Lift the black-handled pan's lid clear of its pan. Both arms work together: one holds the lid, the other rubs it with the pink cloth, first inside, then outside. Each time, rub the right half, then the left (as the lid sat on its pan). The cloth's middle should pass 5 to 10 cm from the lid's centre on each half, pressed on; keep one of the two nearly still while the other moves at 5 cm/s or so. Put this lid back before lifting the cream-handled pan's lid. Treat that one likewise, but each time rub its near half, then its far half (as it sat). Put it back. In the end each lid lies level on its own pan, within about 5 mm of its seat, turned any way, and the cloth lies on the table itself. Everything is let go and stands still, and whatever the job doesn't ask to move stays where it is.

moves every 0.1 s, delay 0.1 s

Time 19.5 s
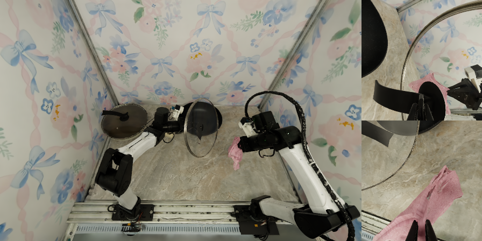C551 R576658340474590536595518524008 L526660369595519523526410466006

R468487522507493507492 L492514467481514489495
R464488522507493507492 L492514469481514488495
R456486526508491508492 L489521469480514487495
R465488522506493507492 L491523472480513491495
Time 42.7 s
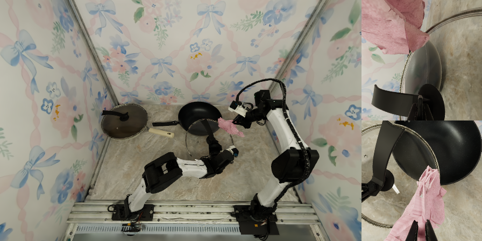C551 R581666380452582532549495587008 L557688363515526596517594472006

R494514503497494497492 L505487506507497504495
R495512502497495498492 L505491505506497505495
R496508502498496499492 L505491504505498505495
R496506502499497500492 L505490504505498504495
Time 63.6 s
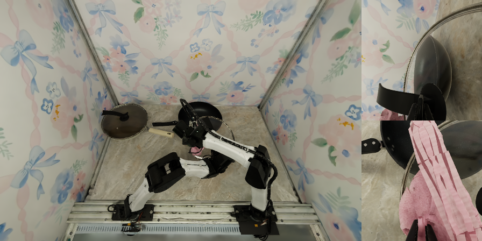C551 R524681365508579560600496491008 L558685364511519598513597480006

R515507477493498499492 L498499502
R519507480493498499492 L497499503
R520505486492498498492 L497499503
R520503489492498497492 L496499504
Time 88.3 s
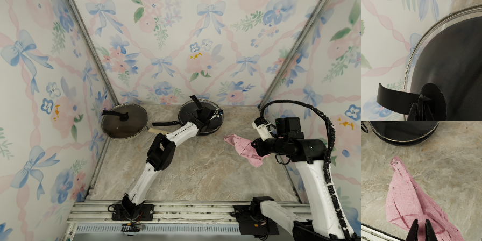C551 R590651337481582554595501533008 L545682417515543589529584455006

L499531505495499504494
L499529505496499504494
L499527505496499504494
L499526504496499504494
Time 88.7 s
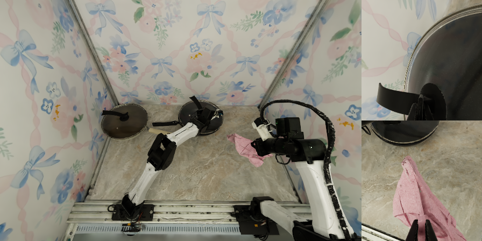C551 R590651337481582554595501533008 L545684417514543589529584454006

L499525504496499504494
L499525504496499504494
L499525504496499504494
L498524503496499504494
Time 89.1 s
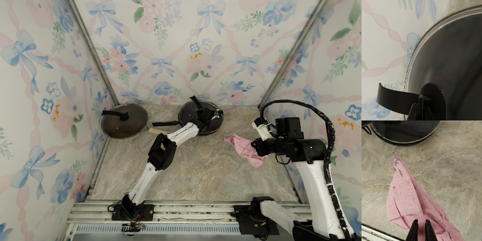C551 R590651337481582554595501533008 L546684417514543589529584454006

L496520501496499503494
L496518499496500504494
L496517499496500504494
L496517499496500504494
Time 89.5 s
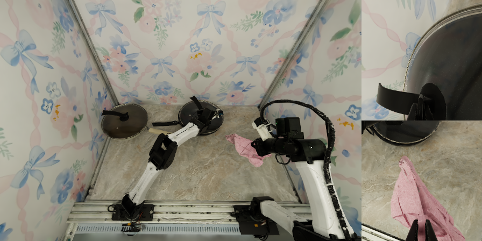C551 R590651337481582554595501533008 L546685418514543589530584455006

L496517499496500504494
L496516498496500504494
L496516498496500504494
L496516498496500504494
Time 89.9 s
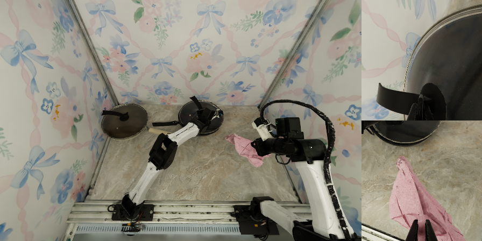C551 R590651337481582554595501533008 L546685418514543589530584455006

L496516498497500504494
L497511498497500503494
L497507499498500502494
L498501499
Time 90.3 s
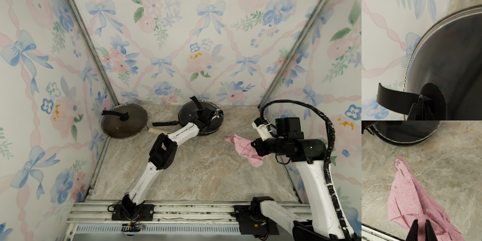C551 R590651337481582554595501533008 L546685418514543589530584455006

L498495500499500501494
L498487499500500500494
L497479499502500499494
L497469497503500497494
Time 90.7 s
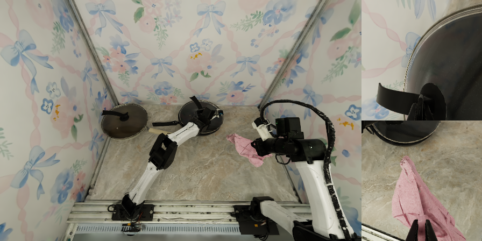C551 R590651337481582554595501533008 L546685418514544589529584454006

L496460496505500496494
L496460496505500496494
L496461496505500496494
L496461496505500496494
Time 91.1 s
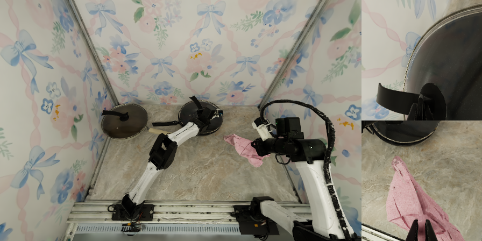C551 R590651337481582554595501533008 L546685418514544589529584454006

L496461496505500496494
L496461496505500496494
L496461496505500496494
L497462496504500496494
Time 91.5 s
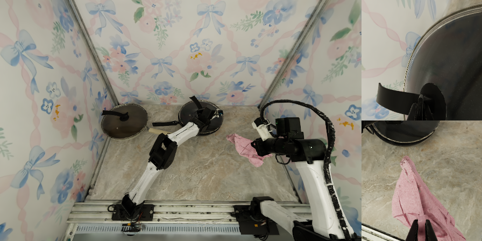C551 R590651337481582554595501533008 L545685418514544589529584454006

L497463496505500496494
L497464497505499496494
L500467499506499495494
L503469501507499495494
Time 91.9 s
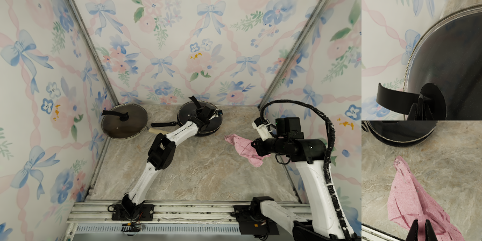C551 R590651337481582554595501533008 L544683417513546588527583452006

L504474503507499494494
L505479504507500495494
L506484504506500495494
L506488504505500496494
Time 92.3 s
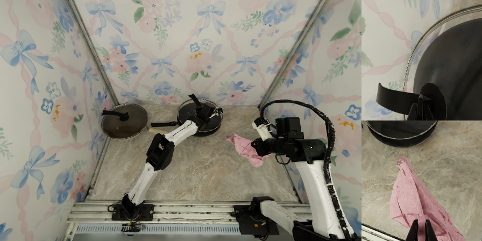C551 R590651337481582554595501533008 L543679417514544589529584454006

L505492503504500497494
L504494501502500498494
L504497501
L503498500
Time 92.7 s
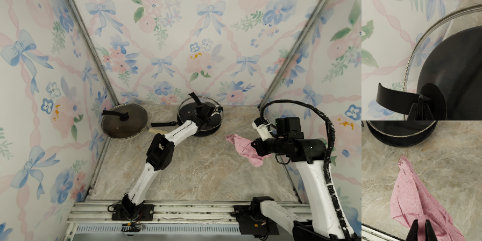C551 R590651337481582554595501533008 L544676418514541590532584457006

L502499500
L502499501
hold
hold
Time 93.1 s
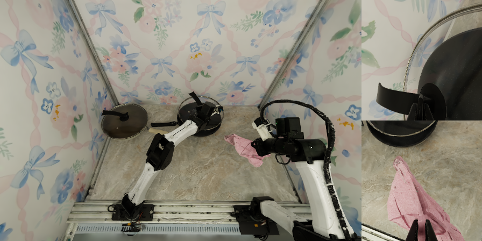C551 R590651337481582554595501533008 L544675418514540591532585457006

L501506500
L500510499
L500511499
L500511499
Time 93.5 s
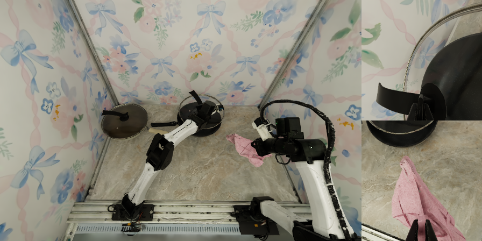C551 R590651337481582554595501533008 L544673418515539591533585459006

L500511499
L500510499
L500510499
L499510499
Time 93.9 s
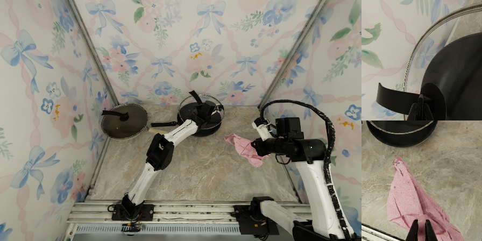C551 R590651337481582554595501533008 L544673418515539591533585458006

L499509500
L500508500
L500508499
L501508499
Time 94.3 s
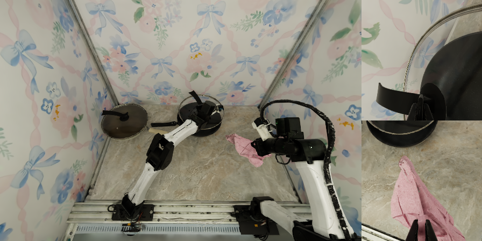C551 R590651337481582554595501533008 L544674418515539591533585458006

L500507500
L500507500
L500507500
L501506500
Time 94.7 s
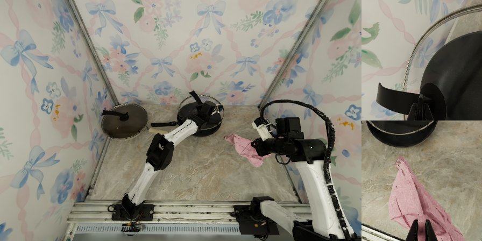C551 R590651337481582554595501533008 L544674418514540591532585458006

L501505500
L501503500
L501503500
L501503500
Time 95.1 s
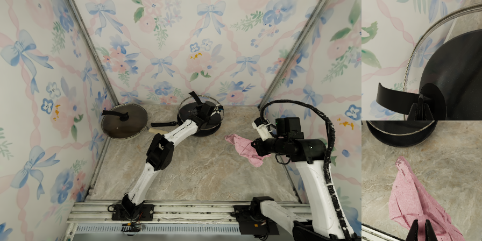C551 R590651337481582554595501533008 L544675418514540590532585457006

L500503501
L500502501
hold
hold
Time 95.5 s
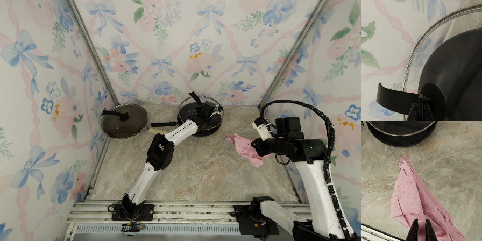C551 R590651337481582554595501533008 L544676418514541590532585457006

hold
L500498500
L500498500
hold
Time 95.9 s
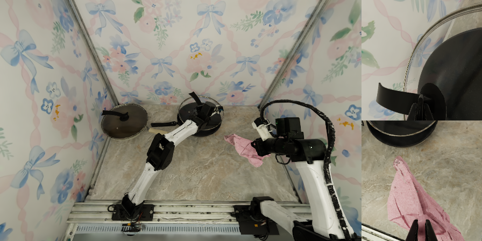C551 R590651337481582554595501533008 L544676418514541590532585457006

hold
L501498500
hold
L500498500
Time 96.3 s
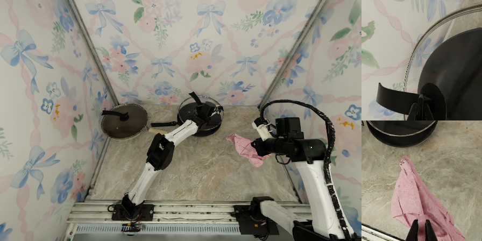C551 R590651337481582554595501533008 L544676418514541590532585457006

hold
hold
hold
L500499497
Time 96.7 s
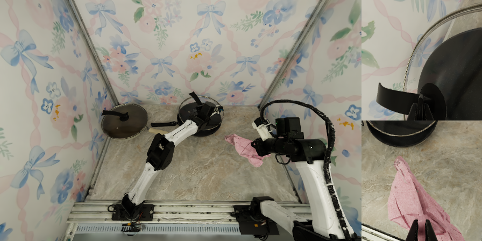C551 R590651337481582554595501533008 L544676418514541590532585457006

L499500495
L498500493
L497494492
L497483492503500498494
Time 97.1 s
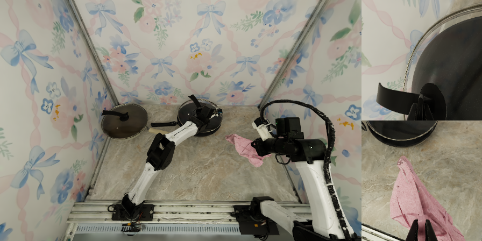C551 R590651337481582554595501533008 L543683417513545589529584454006

L499473492505500496494
L497471489505501498494
L496472487504501498494
L497471489504500499494
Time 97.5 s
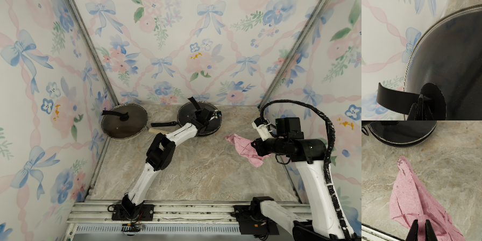C551 R590651337481582554595501533008 L542685415513544589530584454006

L498470493504500499494
L498469495504500498494
L497469496505500498494
L498469496505500498494
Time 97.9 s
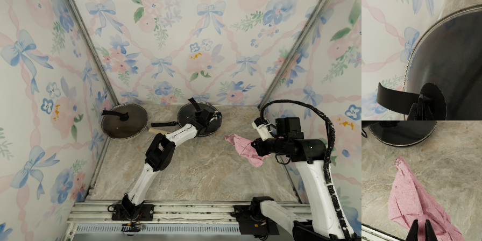C551 R590651337481582554595501533008 L542686414513545588529584453006

L498469496504500498494
L498470497504500498494
L498474498504500498494
L498482499
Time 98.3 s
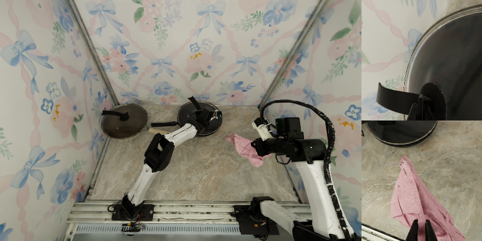C551 R590651337481582554595501533008 L542681413514543589530584455006

L498494501
L499505502
L500510502
L500510502
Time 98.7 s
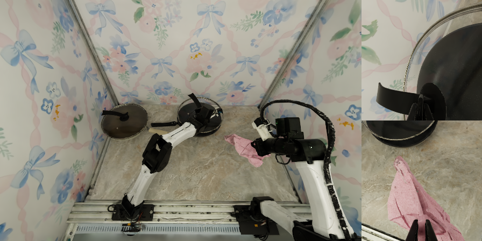C551 R590651337481582554595501533008 L542675413515540590532585457006

L500510502
L500510502
L500509502
L501509502
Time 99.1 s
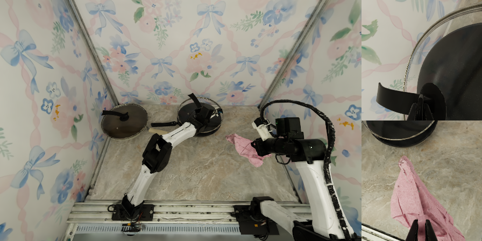C551 R590651337481582554595501533008 L542675413515540590532585457006

L501509501
L501509501
L501509501
L501508501
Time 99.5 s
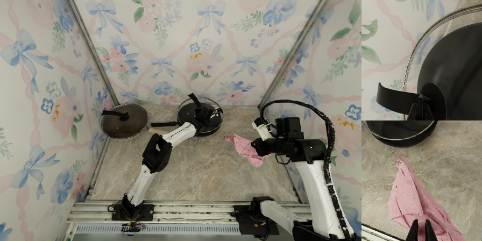C551 R590651337481582554595501533008 L542675413515540591532585457006

L501507501
L501505501
hold
L500498500
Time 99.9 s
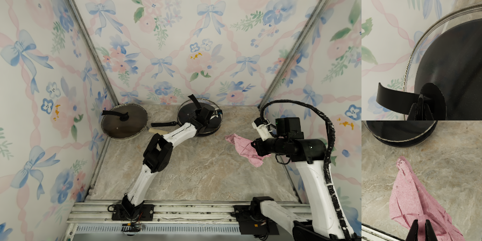C551 R590651337481582554595501533008 L542678413514541590531585456006

L499498501
L499499503500500500494
L499501504
L500502504500501501494
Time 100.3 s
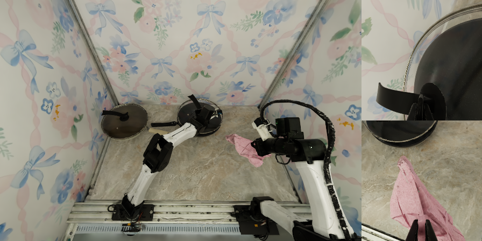C551 R590651337481582554595501533008 L542678413514541590531585456006

L501503504
L501504504499501501494
L501504504
L501504504
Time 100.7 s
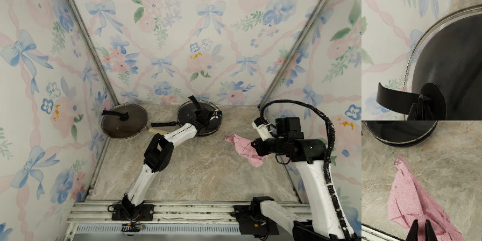C551 R590651337481582554595501533008 L542681413514543589529585455006

L501501504
L500500504499501500494
L501501504
L501500504
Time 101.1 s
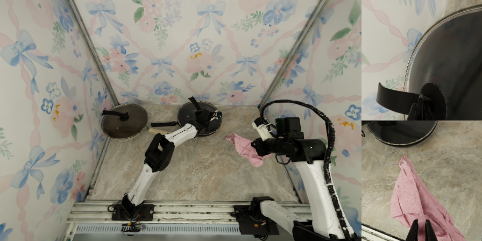C551 R590651337481582554595501533008 L542683414513544589528584454006

L501501504
L500500504
L500499504499501499494
L501501505
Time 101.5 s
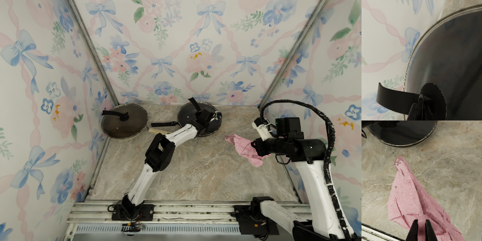C551 R590651337481582554595501533008 L542685414513544589527584454006

L501503505
L501505505498501500494
L501507504
L500508504
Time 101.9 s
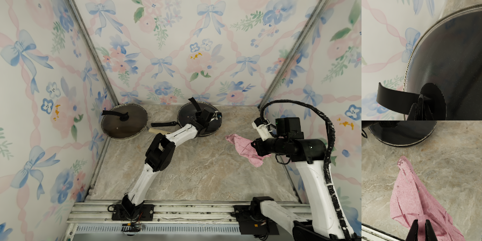C551 R590651337481582554595501533008 L543685414513544589528584454006

L501509503497501501494
L501508502497502501494
L501510502497502501494
L500500500500500500494
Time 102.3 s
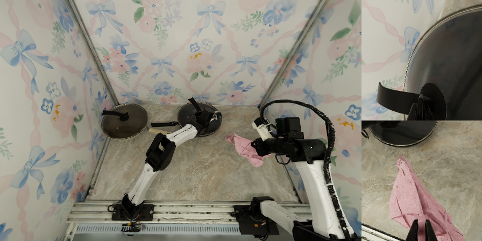C551 R590651337481582554595501533008 L542686415513544589528584454006

hold
hold
hold
hold
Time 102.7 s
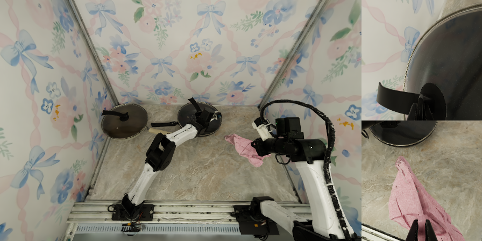C551 R590651337481582554595501533008 L542686415513544589528584454006

hold
hold
hold
hold
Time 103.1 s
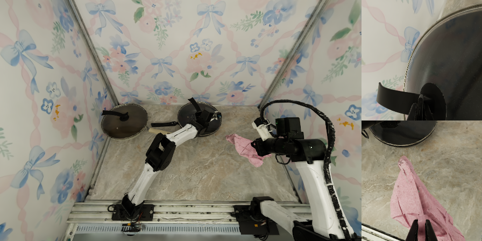C551 R590651337481582554595501533008 L542686415513544589528584454006

hold
hold
hold
hold
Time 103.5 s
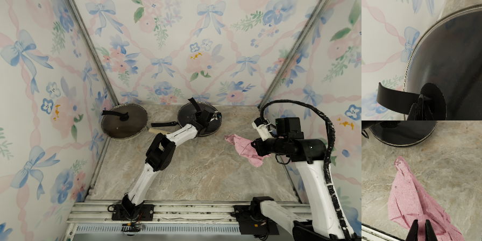C551 R590651337481582554595501533008 L542686415513544589528584454006

hold
hold
hold
hold
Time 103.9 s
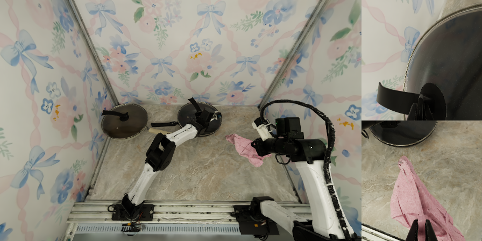C551 R590651337481582554595501533008 L542686415513544589528584454006

hold
hold
hold
hold
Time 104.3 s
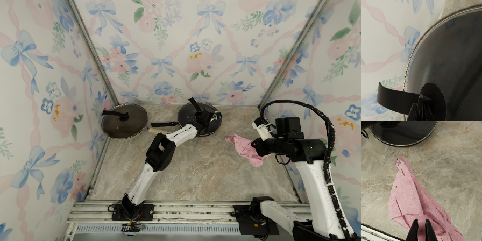C551 R590651337481582554595501533008 L542686415513544589528584454006

hold
hold
hold
hold
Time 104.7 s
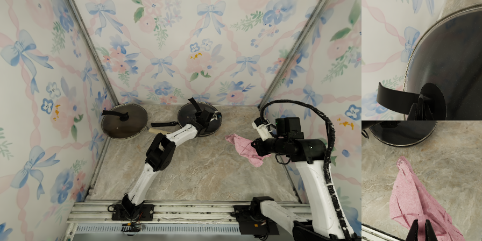C551 R590651337481582554595501533008 L542686415513544589528584454006

hold
hold
hold
hold
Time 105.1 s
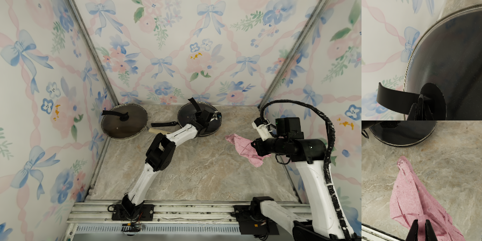C551 R590651337481582554595501533008 L542686415513544589528584454006

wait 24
L500500500500500500524
L500500500500500500524
L500501500500500500518
L499510496496501502500
L500510496496501502500
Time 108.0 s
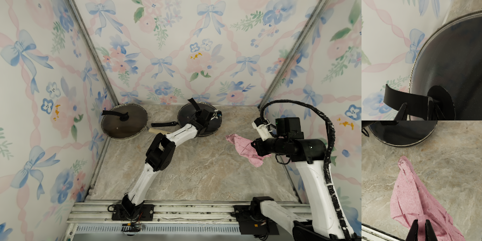C551 R590651337481582554595501533008 L543684416513541590530585457029

L500509496496501502500
L499510496496501502500
L499509497496501502500
L499508495497501502514
